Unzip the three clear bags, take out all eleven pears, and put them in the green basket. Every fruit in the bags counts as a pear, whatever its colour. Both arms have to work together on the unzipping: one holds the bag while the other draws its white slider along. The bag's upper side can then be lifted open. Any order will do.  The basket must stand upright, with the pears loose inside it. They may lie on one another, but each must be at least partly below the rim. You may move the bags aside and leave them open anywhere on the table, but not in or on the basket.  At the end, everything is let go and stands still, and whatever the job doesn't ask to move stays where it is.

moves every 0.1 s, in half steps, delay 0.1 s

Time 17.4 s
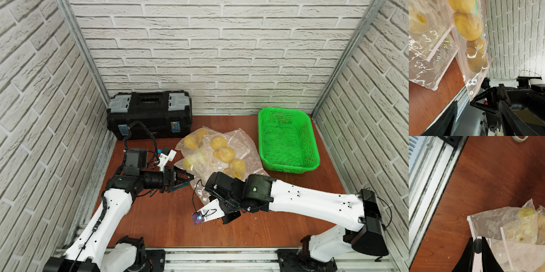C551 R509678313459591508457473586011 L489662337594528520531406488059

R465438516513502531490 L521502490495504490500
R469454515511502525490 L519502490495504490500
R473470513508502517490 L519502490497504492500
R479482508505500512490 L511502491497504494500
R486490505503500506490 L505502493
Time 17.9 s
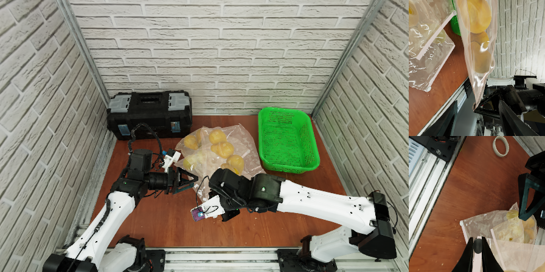C551 R506672314449585511461465585011 L492663336595525518527404489059

R490494505 L501502494
R496496502 L501504494
R496498502 L501504492
L501504492
L501504492
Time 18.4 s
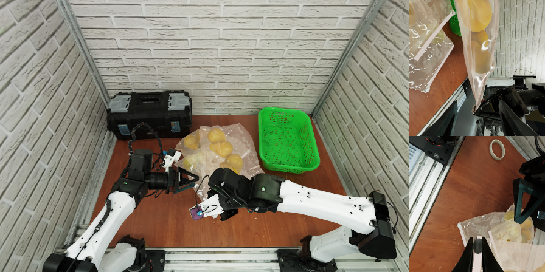C551 R505671315447584512462463585011 L492662336595524517527404489059

L501502494
R500504500 L502498496
R502506500
R502506500
R502504500
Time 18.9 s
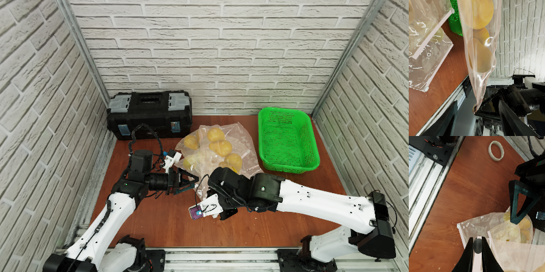C551 R504670315446584512462463585011 L492662336596524517525404489059

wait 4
L520506502
L537510504498500502500
L543512510
L533508523500494504500
L525508528502490504500
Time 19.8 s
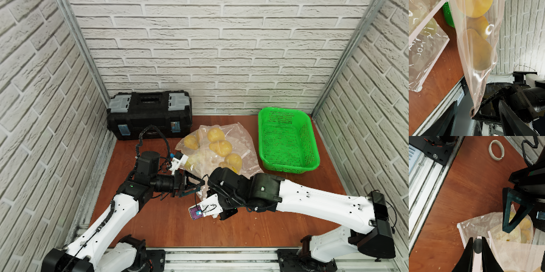C551 R505671315447584512462463585011 L499664334596524512525404490059

L521508526502490504500
L518508522502490504500
L516508522502492504500
L516510520500492502500
L516510520500492502500
